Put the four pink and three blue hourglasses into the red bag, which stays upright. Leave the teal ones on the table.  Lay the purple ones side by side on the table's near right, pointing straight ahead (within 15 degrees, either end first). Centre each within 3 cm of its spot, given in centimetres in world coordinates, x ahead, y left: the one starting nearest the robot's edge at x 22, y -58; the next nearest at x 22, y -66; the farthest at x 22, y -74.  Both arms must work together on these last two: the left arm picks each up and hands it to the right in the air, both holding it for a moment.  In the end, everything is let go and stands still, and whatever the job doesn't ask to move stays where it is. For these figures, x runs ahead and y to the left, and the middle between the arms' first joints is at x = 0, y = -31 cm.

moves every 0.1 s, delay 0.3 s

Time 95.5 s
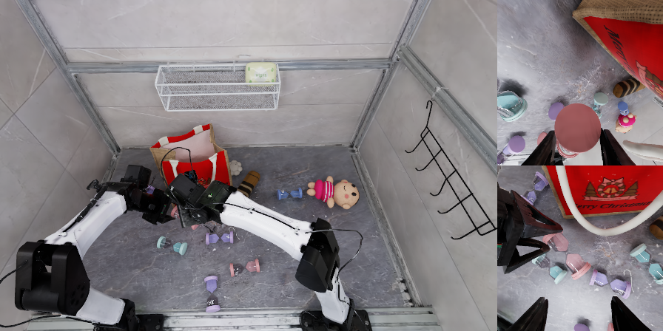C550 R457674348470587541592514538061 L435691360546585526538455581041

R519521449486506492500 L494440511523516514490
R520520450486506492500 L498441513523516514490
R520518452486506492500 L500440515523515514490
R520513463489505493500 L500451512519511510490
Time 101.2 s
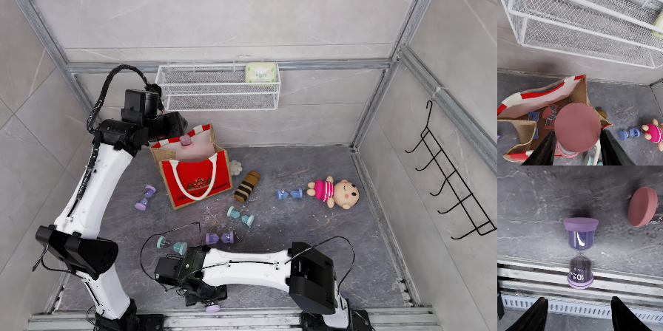C550 R469703297500600500598500518062 L444629403524557578595469494041

R500538498 L507544517491502500490
R501534497 L507543513492501500490
R502530497 L506543511493500501490
R504528497 L507543513494500501490
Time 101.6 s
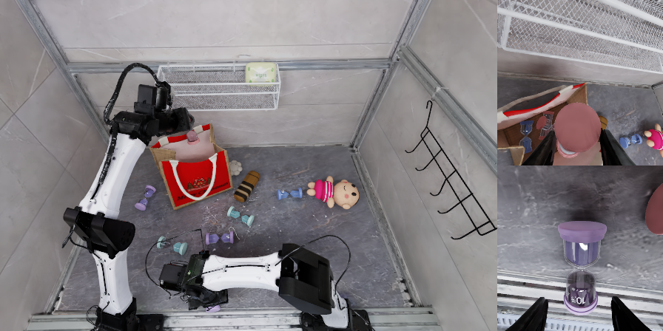C550 R468712297500600501598500518062 L446636413525561575594468494041

R505523497 L508541514495500500490
R506518497499500497500 L508541516495500500490
R506515497499500497500 L508541515495500500490
R508514497499500496500 L508541514494500501490
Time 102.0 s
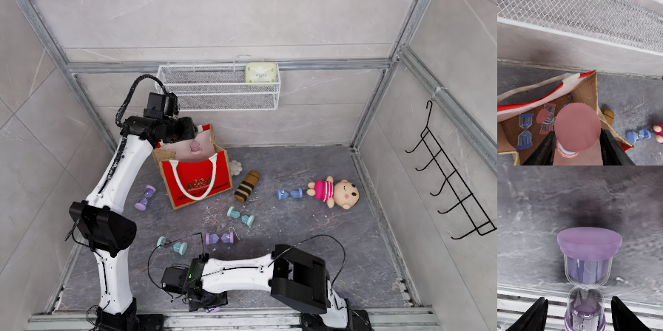C550 R467718297498600501598501519062 L447648414525568569595469496041

R509513496499500496491 L508538511495500501490
R509513496499500495491 L509534510495500500490
R508512497499500496460 L508530509496500500490
R505508498499500497460 L509528509497500500490
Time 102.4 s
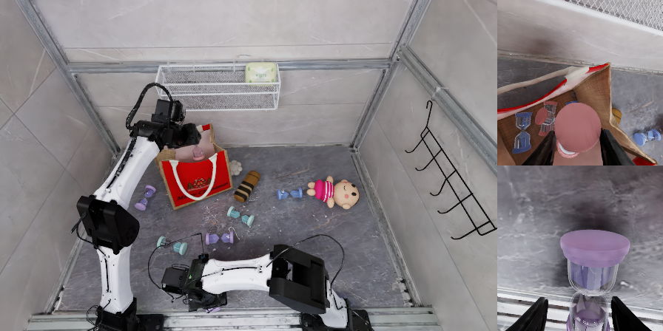C550 R467719297497600501598502519060 L448660417524572565595470498041

R503503498499500499463 L508523507
R503503499499500499465 L507519505
R503488499499500499465 L507514505
R503472499499500499465 L506513505
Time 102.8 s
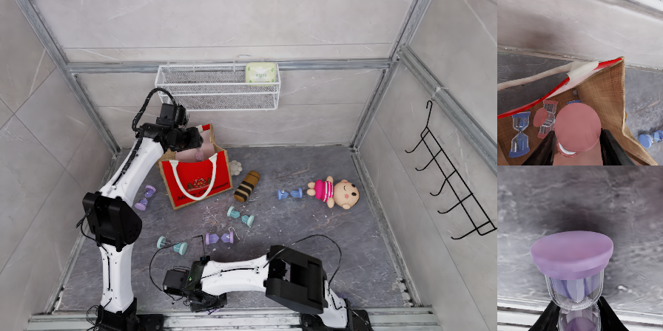C550 R468722297500600501598500519036 L448666418523574563596471499041

R503471499 L506513504
R503459502 L506513504
R504449506500501503490 L505512503
R503451506501501504490 L503509502
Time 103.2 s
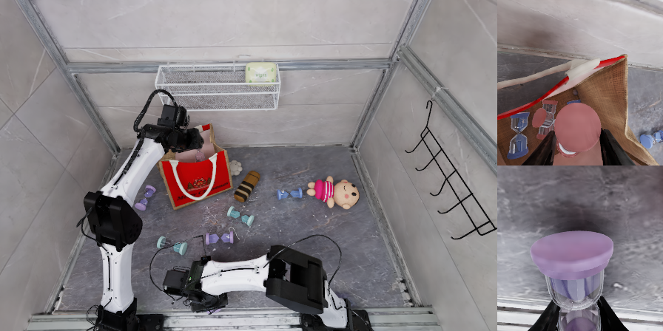C550 R469721296503600500598497519036 L449667419524574563596471499041

R510451511501501505490 L501504501499499500515
R520456517501501504490 L499499500500499500515
R530461523501502503490 L497483497502500499514
R537465525501501503490 L495469494505500499500
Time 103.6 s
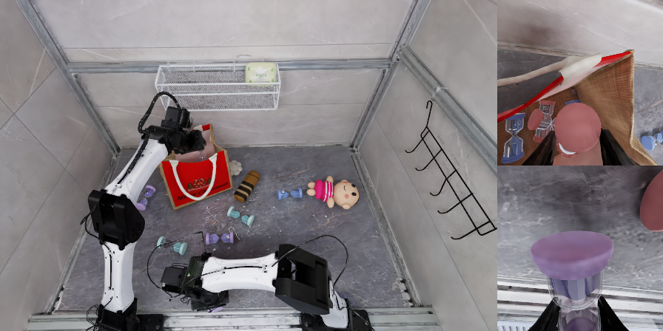C550 R471713296504600500598496519036 L450670419524575561595470500041

R527474517 L495469494504500499500
R524479514 L493455492507500498500
R522483513502498502490 L490442489509500498500
R525484514502499502490 L488436486509500498500
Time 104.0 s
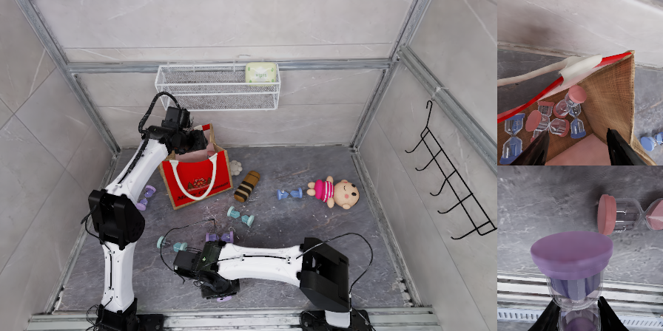C550 R478705302503600500599497515036 L450670420524575562595470500055

R527482518502500503490 L487431483510500498500
R529483518502500504490 L487431481509500498500
R527485516502499504490 L486441481507501499500
R531487516502499503490 L484459470501505504500
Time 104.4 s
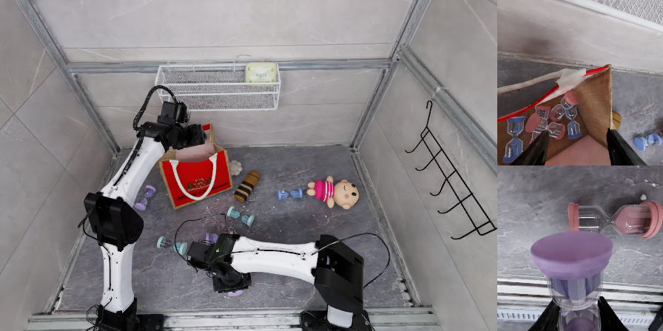C550 R487703305504600499599496515036 L450660420525570566595468498055

R533489517502499504490 L482478458494508508500
R538491519502499504490 L481495448489511512500
R539491519502499504490 L482501445489513513500
R536492520502498505490 L482506443489514513500
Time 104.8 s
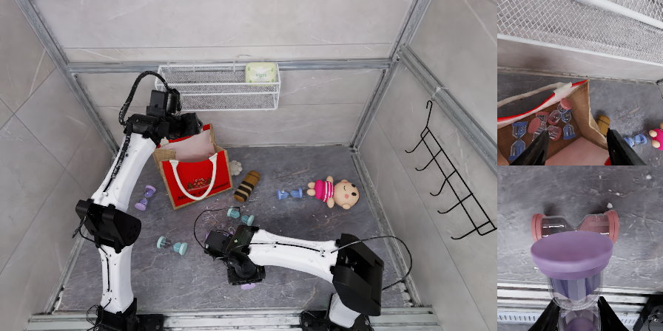C550 R498702310504600499599496513036 L449646416527566570595468494055

R535493520502498505490 L482510443489514513500
R536494520502498505490 L481512446490513512500
R535494520502498505490 L481512448490512511500
R535494519503497505490 L480512449491511510500
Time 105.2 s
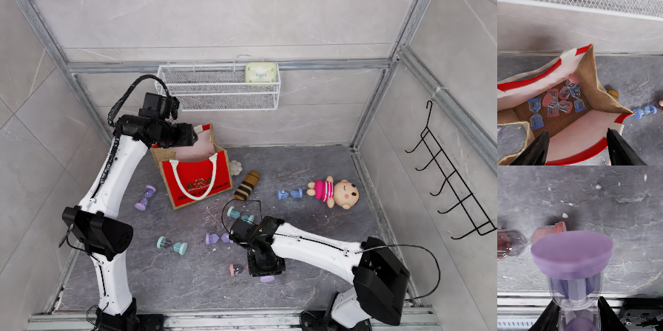C550 R512703315504600497599496509036 L446649403526576559597478486055

R535494519503497505490 L480511450492510509500
R535495518503497504490 L480512449492510509500
R536494519503497504490 L480511450492509509500
R537496517503497504490 L480512451491509510500
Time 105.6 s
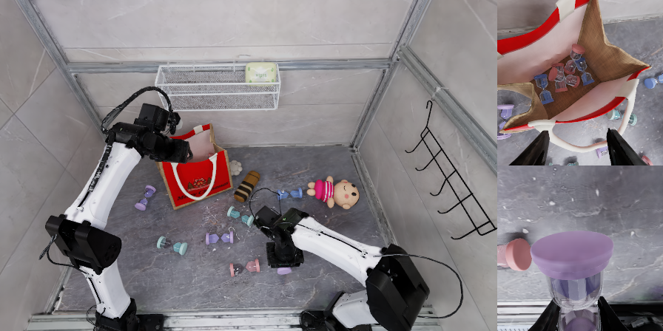C550 R525704321504600496600497505036 L442655389524585548596486477055

R538496517504497504490 L479514451491508510500
R537499514504497503490 L479516450490508511500
R536502514505496503490 L480517449489508511500
R529512512505496502490 L480515449489509511500
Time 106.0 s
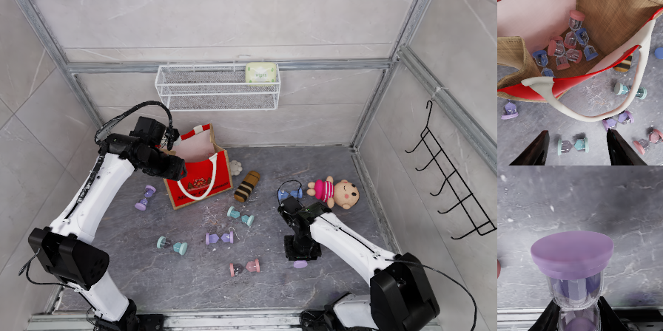C550 R539705325503600495600497501036 L439661376521590539595491470055

R522520511506496502490 L480515449489509511500
R511523511506495502490 L481515448490509510500
R504523513506496502490 L482514448491509509500
R500519515507496502490 L486507460494507507500
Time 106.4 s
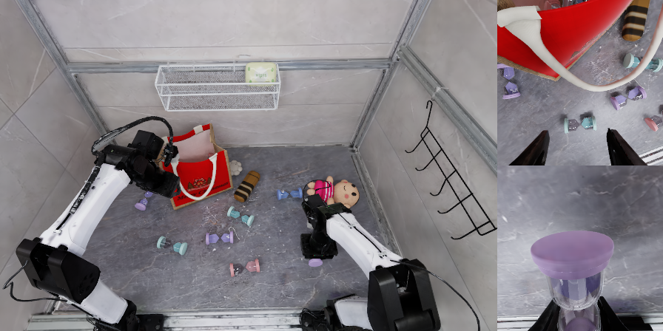C550 R551709327502600494600498499036 L434668364515595528593496464055

R499516515507498502490 L490500474496505505500
R499511515507499502490 L493497484497503503500
R499509514507499502490 L494498486497502502500
R499504513506499501490 L495498486497502502500
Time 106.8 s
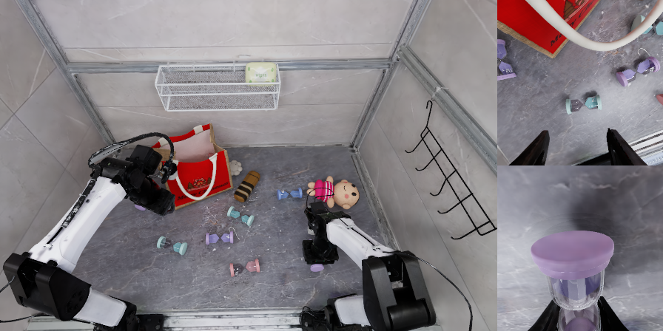C550 R553718326502600493600499502036 L431672353510597521591500458055

R500501509504499501490 L495498486497502502500
R500499507503499501490 L495498487497501502500
R500499506 L496498490
R500499506 L498500494
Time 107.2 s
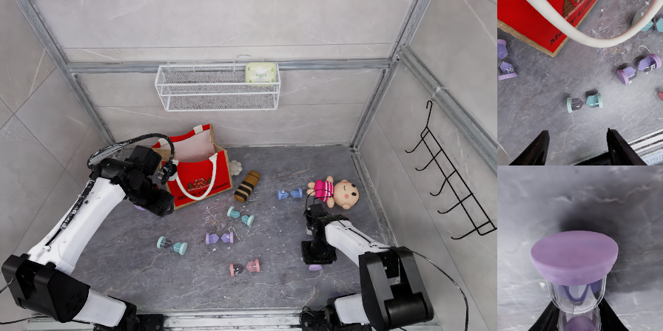C550 R553721328501600496600499502036 L430672352510597521590500457055

R500499506 L499500498
R501499505502500501526
R500499505502500501526
R500499505502500501523
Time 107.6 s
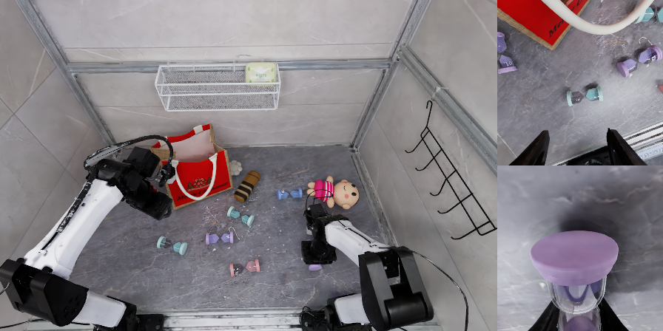C550 R553721328501600497600499502035 L429671349508598519590501456055

R500498503
R500498501
R500498500
R499498500
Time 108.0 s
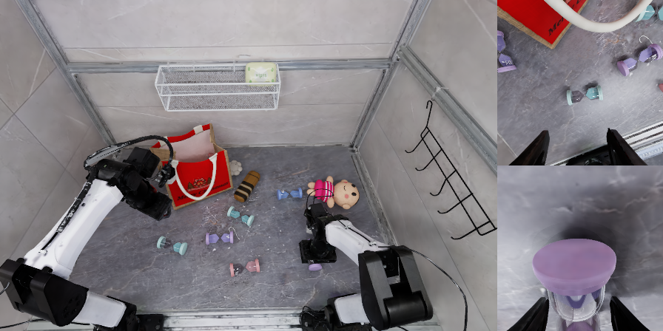C550 R553722330500600499600500503060 L429672349508598518590501456055

R499498500
hold
R500485500
R500472500
R500460501
R500458501
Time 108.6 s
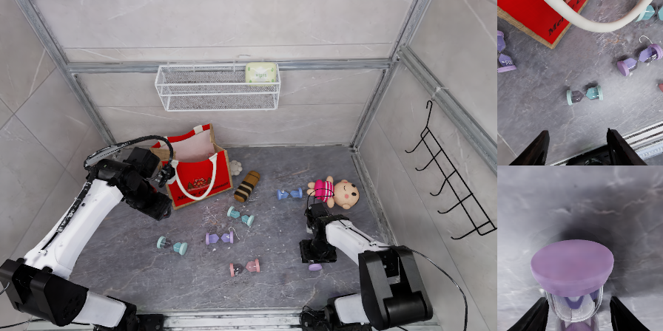C550 R553722330500600498600500503060 L429672349508598518590501456055

R501464495
R501473492496500499500
R501478491496500499500
R501481493497500499500
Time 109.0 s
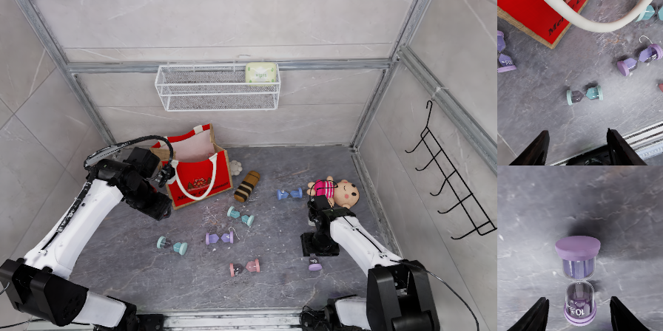C550 R552712332500600503600500503060 L429672349508598518590501456055

R501482495
R500484497
R500486498
R500487499
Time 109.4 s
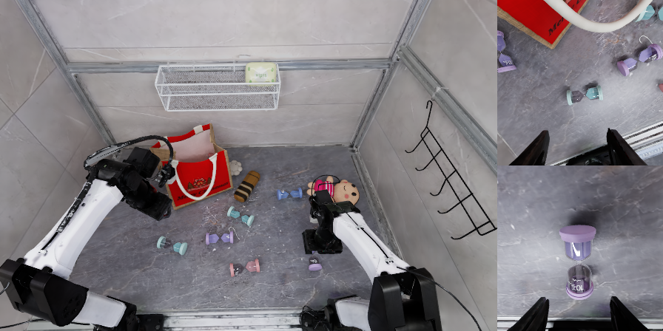C550 R553704331500600500600500503060 L429672349508598518590501456055

R500487499
R500487500
R500490500
R500493500
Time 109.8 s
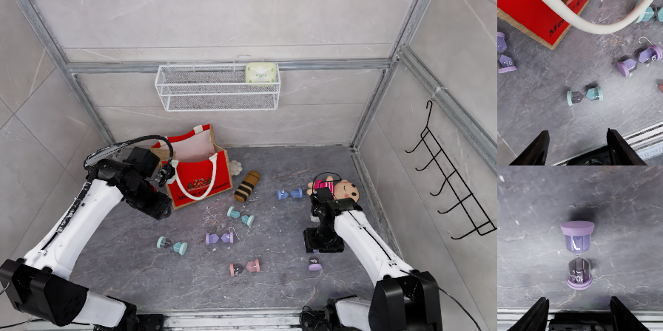C550 R553701330500600499600500503060 L429671349508598519590501456055

R500495500
R499495501
R499495502
R499496502
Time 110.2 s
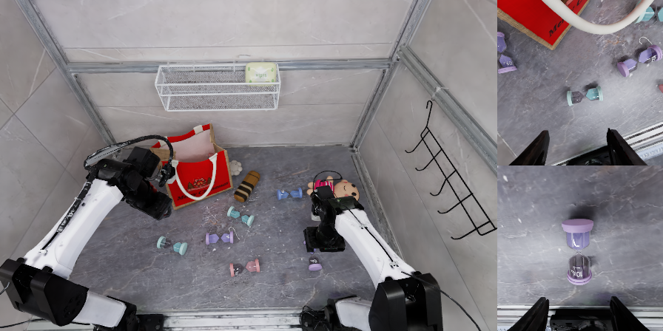C550 R553699330500600498600500503060 L429671349508598518590501456055

R500498501
hold
hold
hold
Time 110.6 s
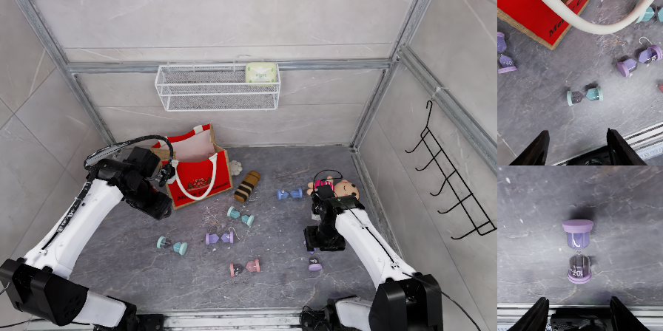C550 R553698330500600499600500503060 L429671349508598518590501456055

R497493511501494500500 L513504497499505501500
R494487522501487500500 L525508494498509502500
R492483532501481499500 L536512491497513503500
R492485533500478498500 L538513490496514503500
R492487531499476498500 L537513489496513503500
R492487530499475498500 L537513490497513503500
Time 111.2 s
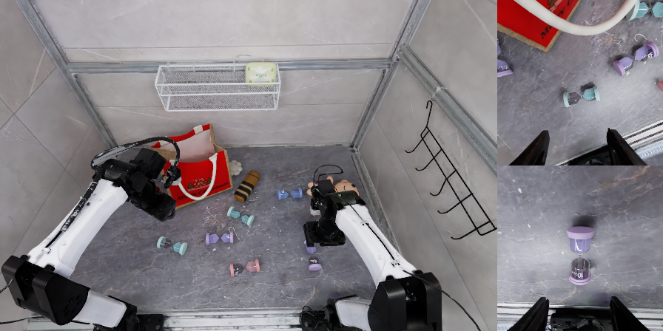C550 R552694335500600502600500508060 L434673348508598517586501450055

R493487530499475497500 L537512489497513503500
R492487530499475497500 L537512489497512503500
R492487530499474497500 L537512489497512503511
R492488530499474497500 L536513488498512503511
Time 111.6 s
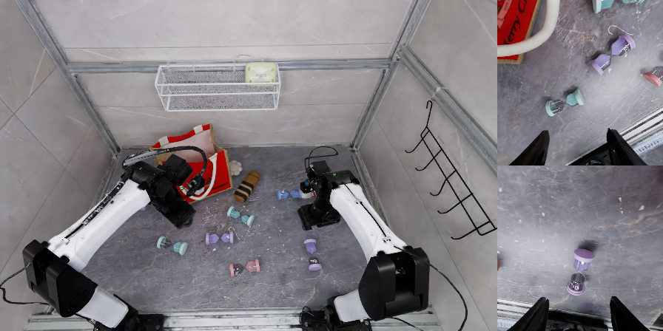C550 R549687347499600504596500529060 L448677345508599511576501435055

R491489530498474496500 L536514487498512503506
R491490529498473496500 L535514487498513504500
R490491530499473496500 L536514488498513504500
R491492529499473497500 L535514487498513504500
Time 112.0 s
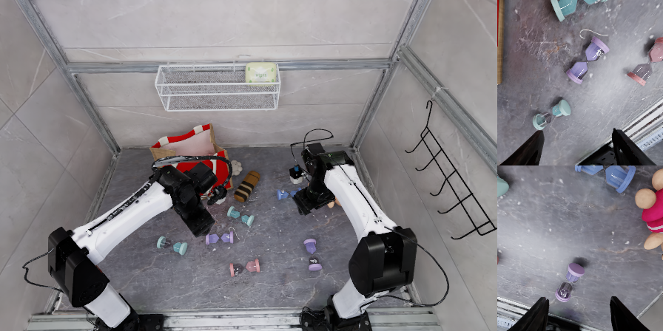C550 R546681359499600508586497550060 L461681341506600507565501424066

R491492529499472497500 L534515486498513503500
R490492530499472496500 L533515485498514503500
R490494529499472496500 L534516484498514503500
R489496527499472496500 L534517484498514504500
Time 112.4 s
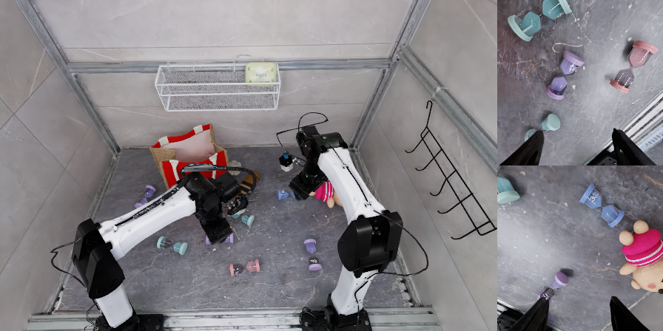C550 R542674370499599511571493570060 L474686337504600504553501415066

R493502515497479497500 L534517483498515504500
R496507504496487497500 L532517483498515504500
R498511496495493498500 L519512487498510503500
R498511497495496498500 L515511488498509503500
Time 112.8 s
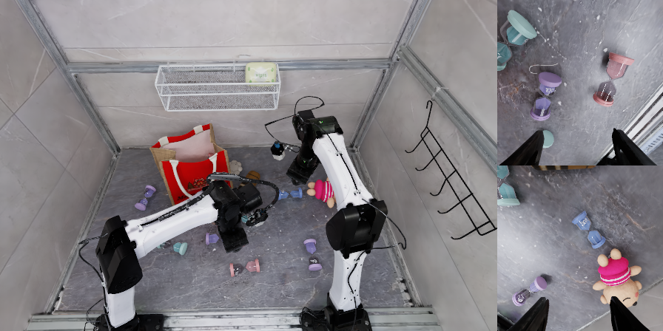C550 R539669382498599516552487585060 L486691333502600502539501408066

R498510499496497499500 L513510488498508503500
R498510500497498499500 L516511488498509503500
R497509502 L511511488498508504500
R498507502 L507510489498506504500
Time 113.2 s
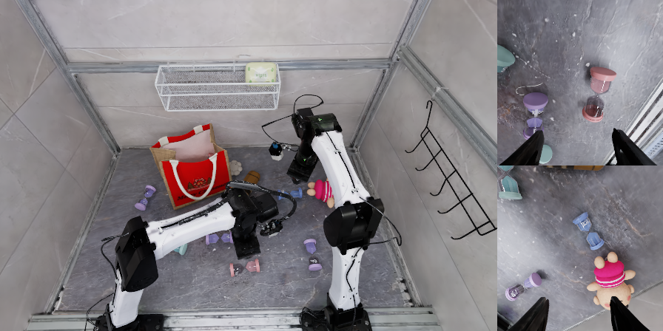C550 R539669381498599514545488588060 L495695330501600501529501404066

R499506501 L504508491498505504500
R500504501 L504507491498505504500
R500502501 L503507491498505504500
L502508491498505504500
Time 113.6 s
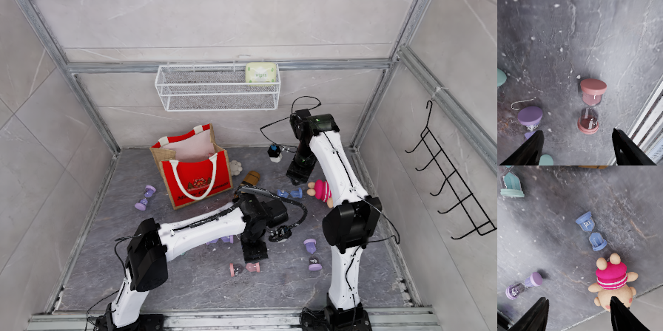C550 R538670381499599512544490589060 L500697328501600501522501402066

L501508491498504504500
L501507491498504504500
L500507491498504504500
L498505493498503504500
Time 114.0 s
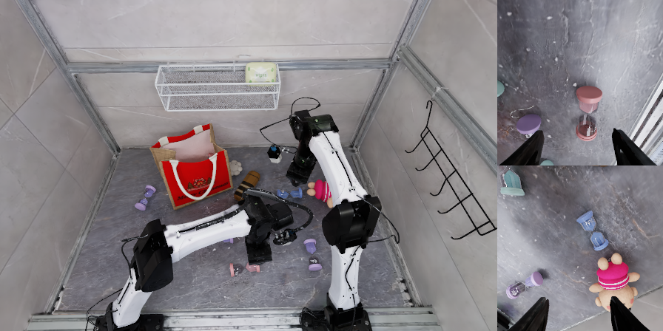C550 R539671381499599511544490589060 L504699327501600501518501402066

L495505494498502504500
L494504495498502504500
L493504495498501504500
L493504495498501504500
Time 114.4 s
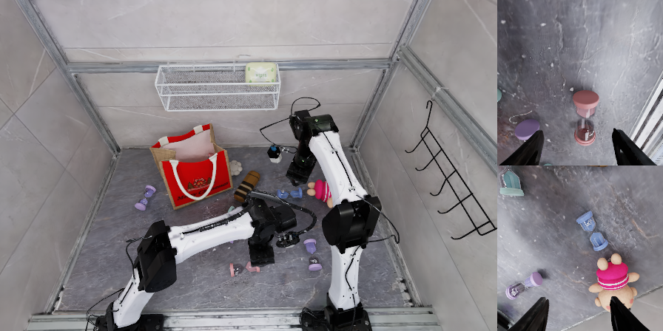C550 R539671381499599511544490589060 L506700326501600501516501401066

L493504495498501504500
L494504495498501504500
L496504496499501503500
L498502497
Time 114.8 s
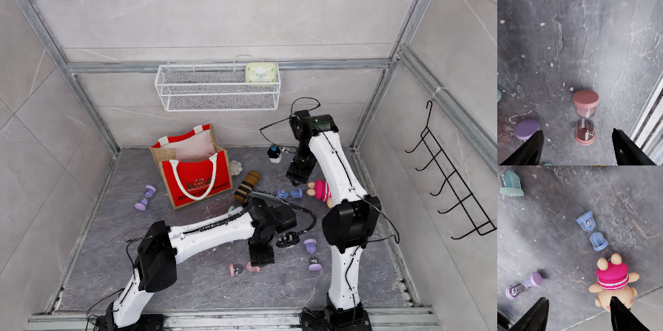C550 R538671381499599511544490589060 L505700326500600501515501401066

L499500499
hold
hold
hold
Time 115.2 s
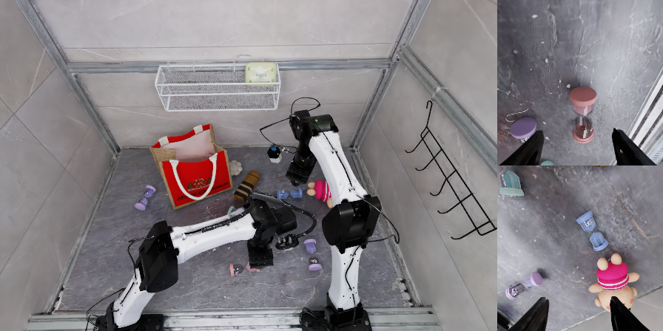C550 R538671381499599511544490589060 L504701324498600499514500401066

L499512497500498501500
L498524494499497503500
L496535493499497505500
L499539494499496505500
L501537497500496503500
L501534499501496502500
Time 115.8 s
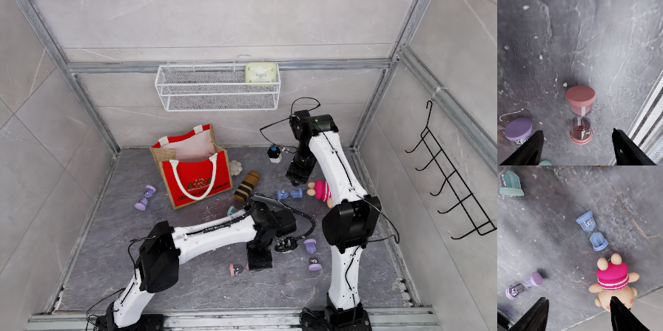C550 R538671381499599511544490589060 L503704323495600498514499401066

L501528500501497500500
L502524501502497499500
L502521501
L502519501
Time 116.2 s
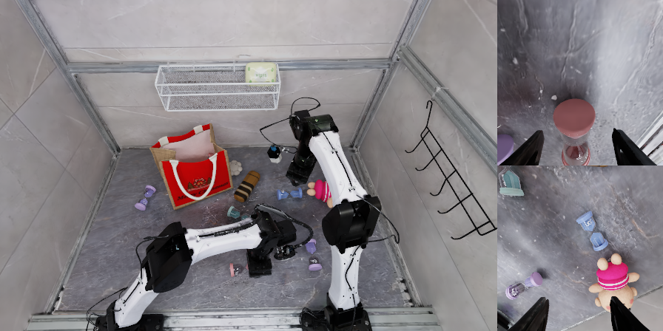C550 R538671381499599511544490589060 L502715321490599496516498401066

L502514501
L502509500
L501506500
L500505500
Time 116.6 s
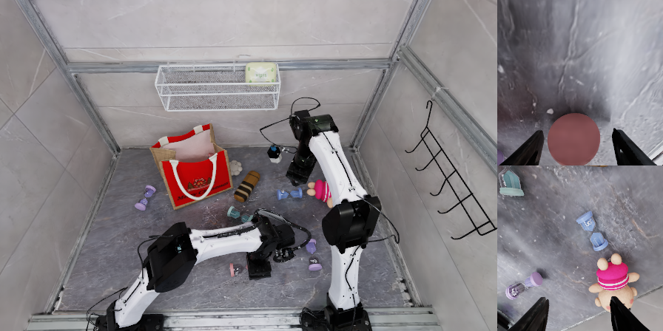C550 R538671381499599511544490589060 L502720322490599497517499401066

L499505499500499500492
L499505499500499500491
L499505499500499501495
L500503499
